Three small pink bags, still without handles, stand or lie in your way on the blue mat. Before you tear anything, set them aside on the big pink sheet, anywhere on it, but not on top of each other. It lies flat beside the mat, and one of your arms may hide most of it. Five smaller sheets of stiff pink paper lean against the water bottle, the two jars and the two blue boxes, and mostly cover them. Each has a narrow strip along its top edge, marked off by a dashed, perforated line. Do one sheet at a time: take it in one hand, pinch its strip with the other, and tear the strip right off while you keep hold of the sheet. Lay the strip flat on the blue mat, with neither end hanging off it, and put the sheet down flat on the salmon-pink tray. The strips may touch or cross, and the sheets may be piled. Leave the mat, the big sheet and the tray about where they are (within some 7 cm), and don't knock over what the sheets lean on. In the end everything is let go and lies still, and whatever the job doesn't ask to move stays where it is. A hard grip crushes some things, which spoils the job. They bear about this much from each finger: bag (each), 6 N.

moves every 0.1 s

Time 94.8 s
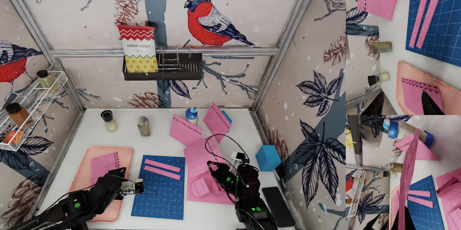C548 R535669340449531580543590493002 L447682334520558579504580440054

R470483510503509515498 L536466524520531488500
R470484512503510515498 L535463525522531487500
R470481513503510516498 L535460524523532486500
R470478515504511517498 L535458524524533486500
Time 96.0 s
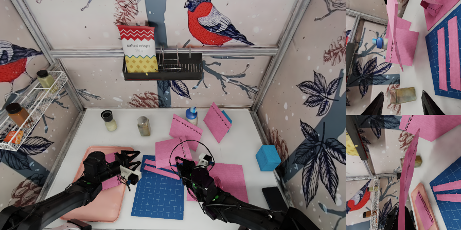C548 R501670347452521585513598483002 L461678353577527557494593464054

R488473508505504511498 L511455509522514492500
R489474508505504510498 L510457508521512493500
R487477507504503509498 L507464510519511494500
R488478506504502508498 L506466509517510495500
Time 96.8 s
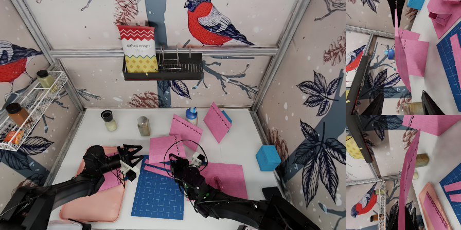C548 R495668349454517587504598483002 L465673356587515547497597475054

R493480504503501506498 L502472507514506496500
R495482503503500505498 L501472505513504497500
R497483502503500505498 L501474504512503497500
R497484502504500504498 L501476503511502498500
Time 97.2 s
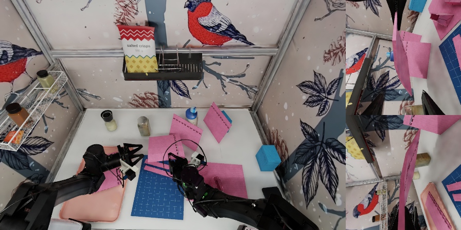C548 R494667350454516588502599483002 L465672356588513545498597478054

R497484502504500504498 L501477504511502498500
R497484502503500504498 L501477504510502498500
R497486502503500503498 L500479504509501498500
R498489501502500502498 L500486502507501499500
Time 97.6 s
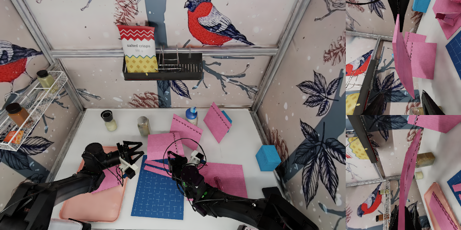C548 R494664350454513588499599485002 L465667357589508545499599484054

R499495500 L499492500504500499500
L500496500
hold
hold
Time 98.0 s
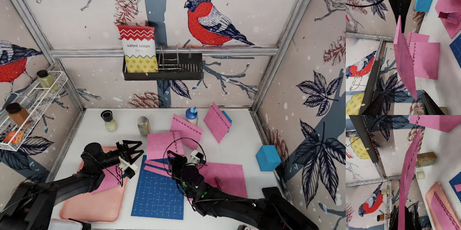C548 R494664350454512588499599486002 L465666357589506544500599487054

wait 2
L510502506
L521503511499501500500
L526504515
L527508516
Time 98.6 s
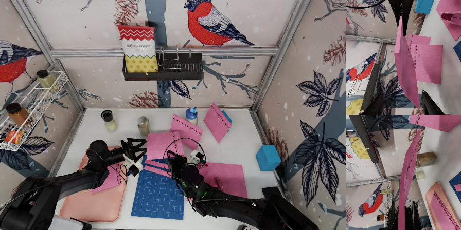C548 R494664350454512588499599486002 L471665360591506542499599488054

L520508514497499500500
L516507512497498499500
L512506510497498499500
L510506508497498499500
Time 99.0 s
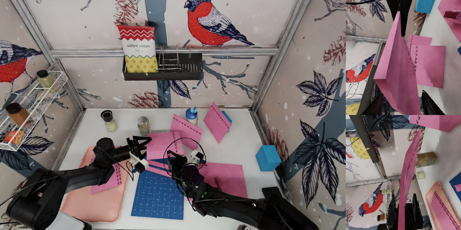C548 R494664350454512588498599486002 L476666363590506542499599488054

L508506507
L507506506
L506506504
L505507503
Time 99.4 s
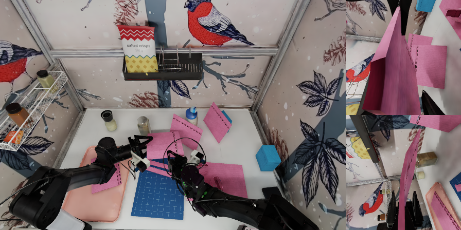C548 R494663350454512588498599486002 L477666364590505543500599488054

L504507502
L504507502
L504507502497500500460
L504507502497500500460
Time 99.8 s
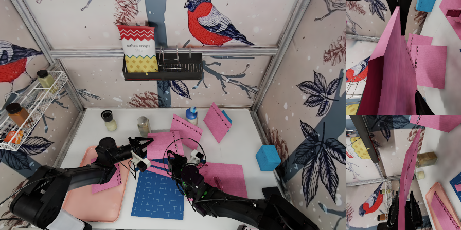C548 R494663350455512588498599486002 L477667364590506543500599487025

L503506502498500500465
L502503501499500500485
R499498499 L501502501
R499497499 L500503501
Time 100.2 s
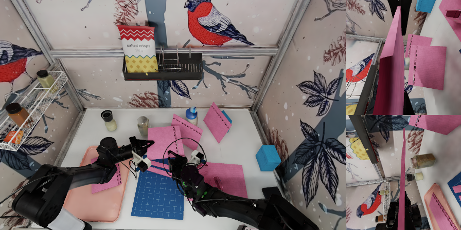C548 R494664350455513589500599486002 L478667364590506543500599486003

R499497499 L500502501
R499497500 L500502500
R499497500501499502540 L500502500
R499497500500499502540 L500502500
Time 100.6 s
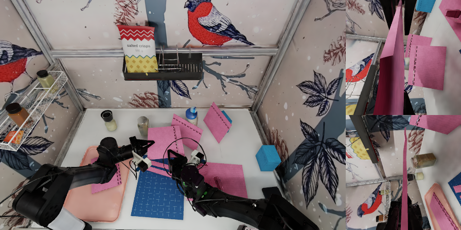C548 R494663350454512588499599486028 L478667364590506543500599486003

R500498500500499501526
R501503500
R501505501
R501506501
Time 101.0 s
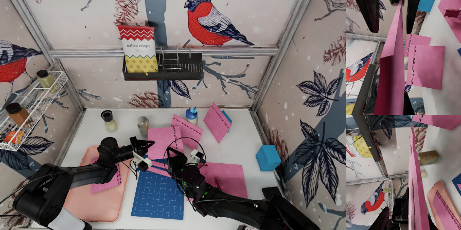C548 R493662350453510588497599487041 L478668364590507543500599485003

R501506501 L500498499
R508508500499493499500 L500498499
R516510500499485500500
R523513500499478501500
R520512496500472501500
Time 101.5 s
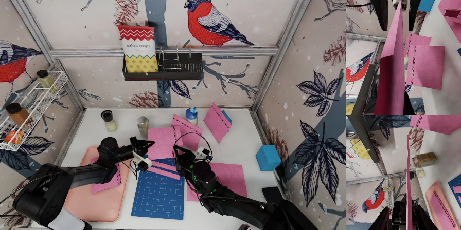C548 R502664353446511584497599485041 L478668364590507543500599485003

R511510495501468502500
R505509495502465502500
R497509503502468501500
R491509507502473500500
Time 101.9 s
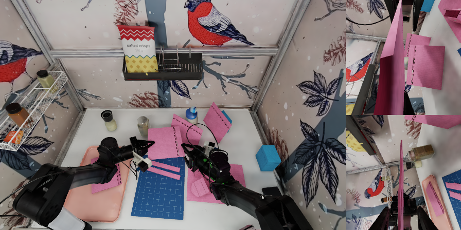C548 R508667357430511571497598482041 L478668364590507543500599485003

R487500509504479501500
R489493504506485501500
R494494505505490501500
R496497507504494500500
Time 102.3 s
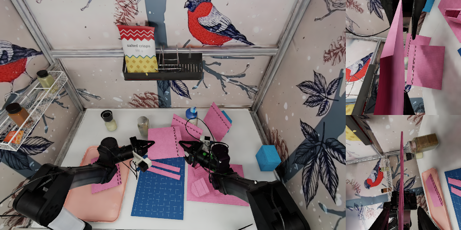C548 R505667361419509558498598483041 L478668364590507543500599485003

R498500511503496499500
R499501510503497499500
R500502510503498499500
R500503509502498499500
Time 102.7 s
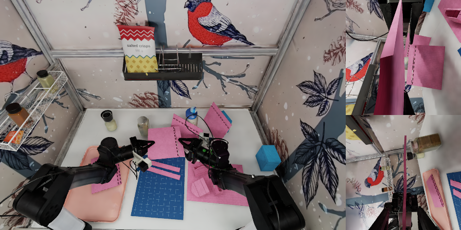C548 R505667364417508556498599483041 L478668364590507543500599485003

R500502510
R500502510
R500503507
R500504504
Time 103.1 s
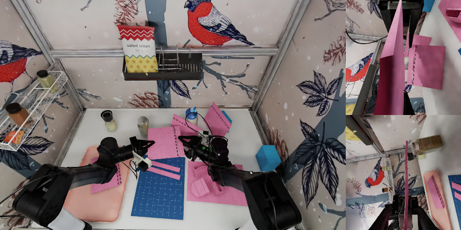C548 R505667366417508555498599484041 L478668364590507543500599485003

R501504502
R501504502
R501504502
R501504502
R501503502
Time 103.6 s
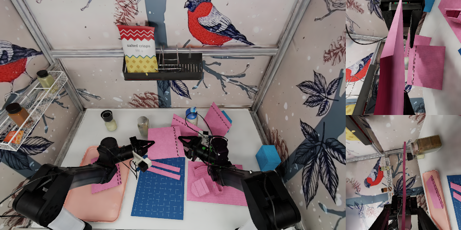C548 R505667366417508555499599484041 L478668364590507543500599485003

hold
hold
hold
hold
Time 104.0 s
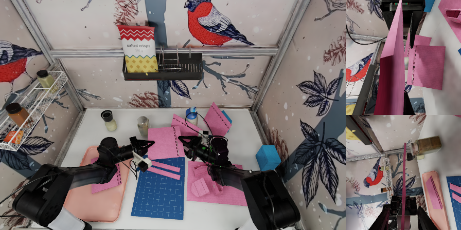C548 R505668366417508555500599485041 L478668364590507543500599485003

hold
hold
R500500500500500500460
R500500500500500500460
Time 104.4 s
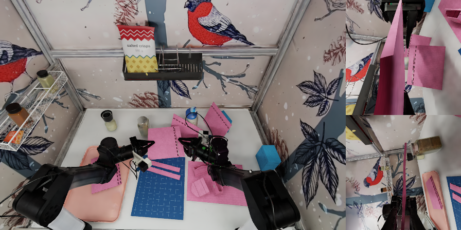C548 R505668366417508555500599485011 L478668364590506543500599486003

R500500500500500500481
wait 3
R502500500500497500498 L499501500
R504500500500494501498 L498501500
R507500500500491501498 L496501499
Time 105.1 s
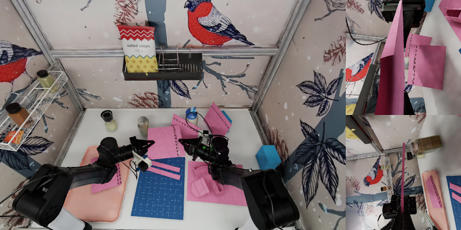C548 R505668367415508552500599485002 L478667364590506543500599486003

R509500499500490501498 L494501498
R510500498500492501498 L491501498
R511501499500494501498 L489502498
R511502500 L488504499
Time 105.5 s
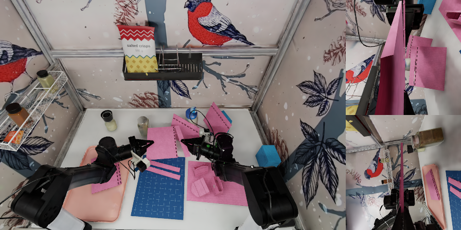C548 R508667366410506544500599485002 L477666364591505541500599487002

R511502502 L487506500498498501499
R509501501 L487507498
R506500499 L488507497
R507501499 L488509497497499501499
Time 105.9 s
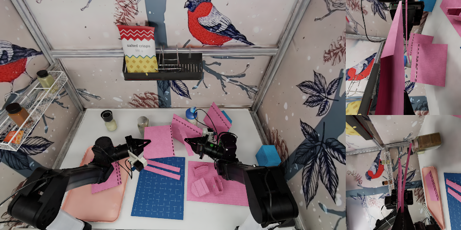C548 R512668367411506545499599485002 L473665364590504543501599488002

R505501499 L491510497497499501499
R502501498 L494510497497500501499
R500501498 L496509498497500501499
R499501498 L496508499
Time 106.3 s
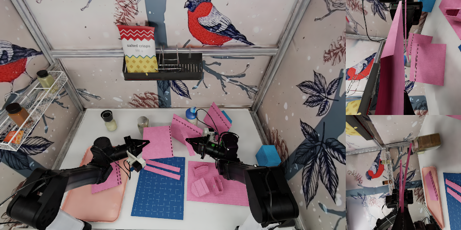C548 R513668367411506545499599486002 L472666364591505542501599487002

R499501498 L496508499497499501499
L496508499498499501499
L496508499
L498506499
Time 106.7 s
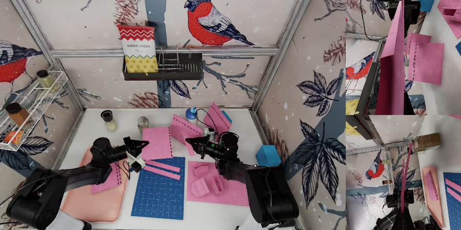C548 R513668367411506545499599486002 L472667363590506543500599486002

L499503500
hold
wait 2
R491509492503495495498 L494503498498492502499
R482518484507490490498 L488505497496484503499
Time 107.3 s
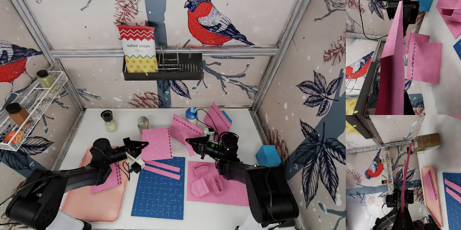C548 R512668366410507543502599488002 L470668363589508545499599484002

R475524478510486486498 L483505496496477504499
R471527475512483485498 L482504498496473504499
R472527477513483484498 L481507500495471505499
R473527479514483484498 L478510502494470505499
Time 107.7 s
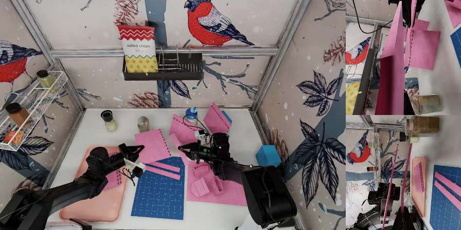C548 R503675360406516530517599501002 L466669359577512563499598482002

R473530480513482484498 L474511503493469505499
R474532480513482484498 L472512502493468505499
R475532481512481485498 L471513500493467505499
R476531482512481485498 L470513499493467504499
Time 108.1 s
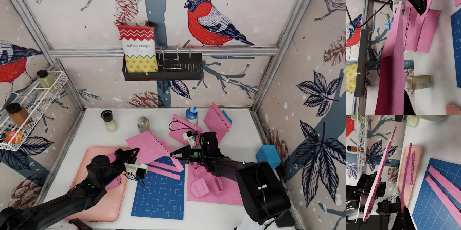C548 R494681355405526515529594520002 L460671357557520580498597477002

R477529484512481486498 L467513499493466504499
R479529484512481486498 L464513498494466504499
R482530484512481486498 L462513495494466503499
R486530484512481486498 L461513493495466503499
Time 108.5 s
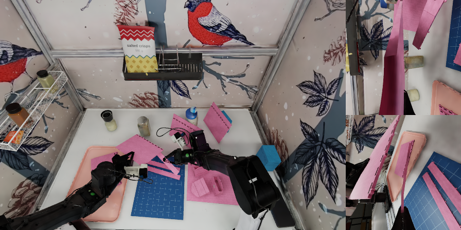C548 R486687352407536501534585540002 L453675355532527591500596471002

R490530483512480486498 L458513490496466503499
R492529482512480486498 L456514488497465503499
R496529480511480487498 L454514487498465503499
R498529478511479487498 L453513486499465503499
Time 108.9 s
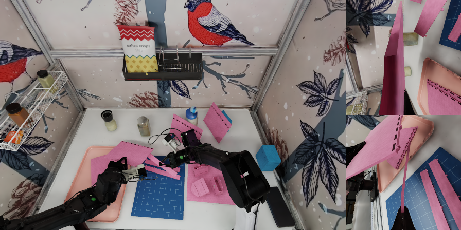C548 R482693349412547490533574559002 L443680352503532595503595468002

R501531478511479488498 L452512485499466504499
R502532478512479488498 L452513485499466504499
R504537478510480489498 L453513485499467505499
R504540480509481489498 L455511486499468505499
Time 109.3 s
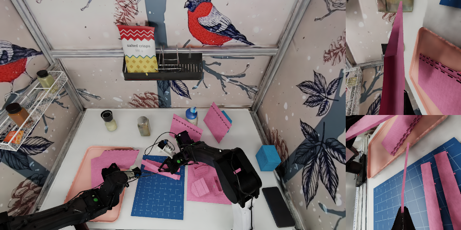C548 R481699345419556482527562573002 L431686348477536590507593465002

R504538484506486492498 L457506488501469505499
R504533487504490493498 L458503490502469504499
R504525490501494495498 L457507490502469505499
R504521492499497496498 L457510489502469506499
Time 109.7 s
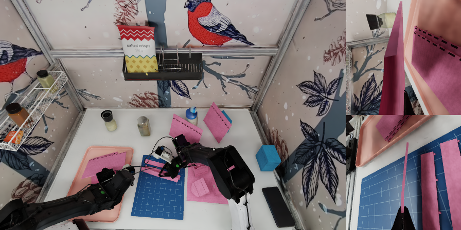C548 R481709343425562478521554581002 L417693344448539576512592462002

R503518492497498497498 L465516490503475505499
R503516492497499498498 L474519493505481504499
R503514492496499498498 L485517497507489503499
R503512492496499498498 L492514500507493502499
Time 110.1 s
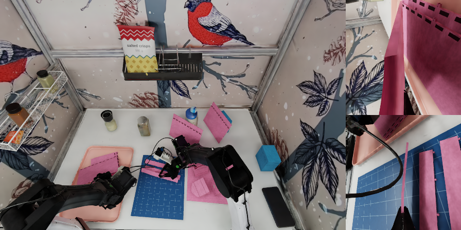C548 R481711343425563478520553582002 L410701342434539565515591461002

R503511491496500497498 L496509501508496501499
R503510491496500497498 L498505502508497501499
R503509491495500497518 L498502502507498502525
R503508491495500497518 L498502502505498503525
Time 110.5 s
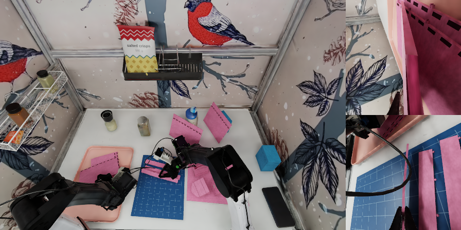C548 R481711343425563478520553583012 L410705342434538565517592464018

R503507491495500497513 L498500501504498503517
R503504492495500498500 L497498501504498503500
R508491500496500498500 L498500500498499500500
R512479508497501498500 L498503498491499497500
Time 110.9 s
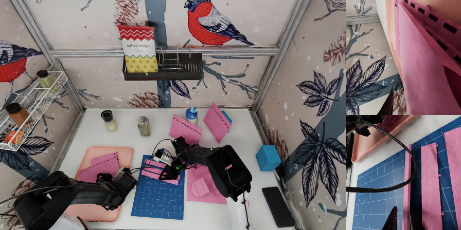C548 R482712341427564475520555581018 L410706342434539564518591463026

R515466509 L499507497485499494500
R518455510 L501508498481500493500
R523452506501501501500 L510505486481501493500
R527449505502502501500 L516502473482501494500
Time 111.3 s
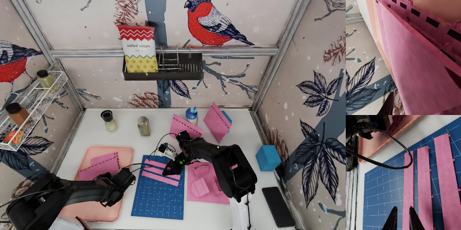C548 R487704344427564476523556580018 L410709340437554556525582449026

R532454509503504501500 L518494463485501495500
R536461511503505501500 L516487459488499497500
R538468514503506501523 L507473466495497501500
R539473515504507501523 L501462473501496504500
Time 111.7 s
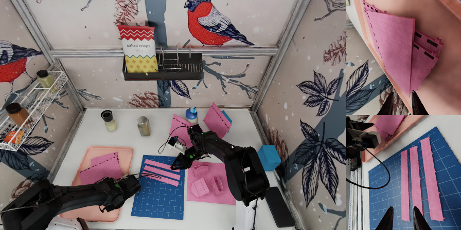C548 R497696348426565481527554579029 L417706332443563553528575441026

R539475517505507501512 L495454481506495507500
R539476518506507501500 L494449486509496508500
R539478518506508501500 L491461492507496509500
R539479518507509501500 L491472496506498508500
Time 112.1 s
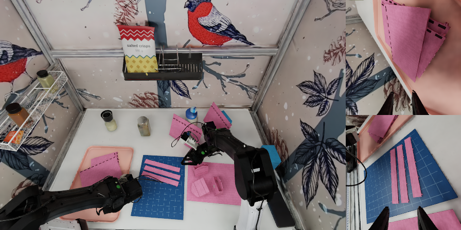C548 R512693354425565491536552577041 L418695327440560553529578445026

R539478519508510501500 L491482499504499508500
R539478519508510501500 L494485501504500506500
R539480518508512501500 L497486502504501505500
R538481518507513501500 L498487503504501505500
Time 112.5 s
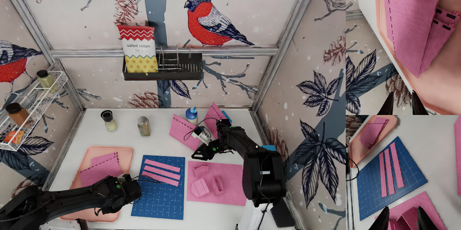C548 R524691361424565504546548575041 L416694326437557553528580447026

R538480518509516503500 L499489503503502504500
R538480521510519504500 L500492503502501503500
R538479522511521504500 L500496501
R537476525512522505500
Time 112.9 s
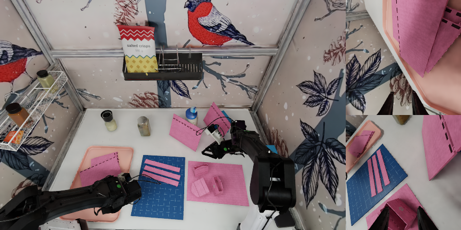C548 R537689365426564523559544568041 L416691327436554555525582449026

R536474527514523505500
R537474528514523505500
R538473529514523504500
R540472530515523503500
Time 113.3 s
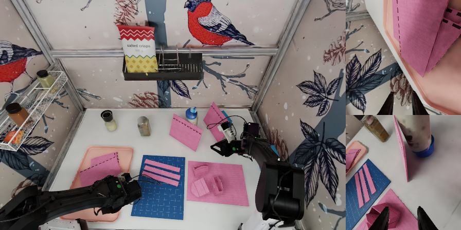C548 R549686371433559545572540557041 L416691327436554555525582449026

R528475523512517502500
R527476521511516501500
R526477520511515500500
R528478518511516500500
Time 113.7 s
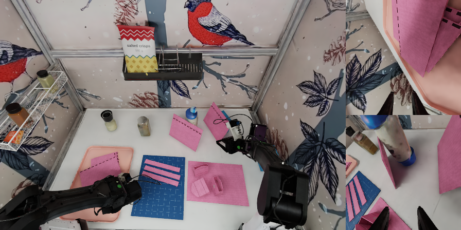C548 R557684376439555558579537548041 L416691327436553555524582448026

R522479515509513499500
R519478514509511499500
R518478513509510499500
R519480511508510499500
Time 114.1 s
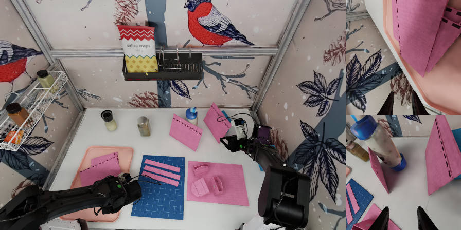C548 R560683379445553565583535543041 L416691327436553555524582448026

R518481510508509499500
R516480510508508499500
R515480509507508499500
R515480508507508499500
